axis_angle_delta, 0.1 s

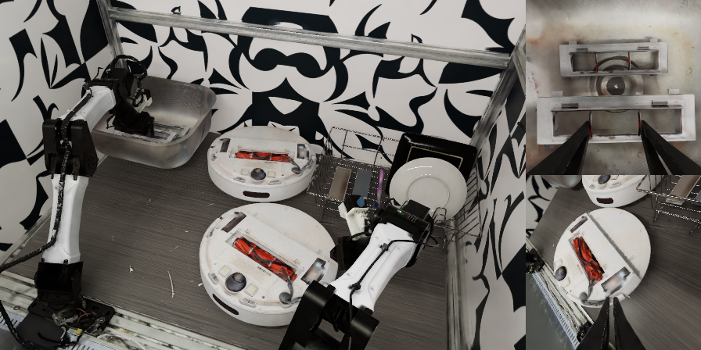R 231 -267 183, 32 58 -75, 55 -76 -35, 4. L 559 424 105, 41 0 -91, 1 -100 1, 63. Camera -285 -271 892, 68 23 -69, 31 -95 0

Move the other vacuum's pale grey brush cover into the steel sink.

right position: 0.0 0.0 0.0; rotation: -0.90 0.40 -0.16 0.1
left position: 0.7 0.4 -2.8; rotation: -0.52 -0.14 -0.84 1.1; gripper: 5.0
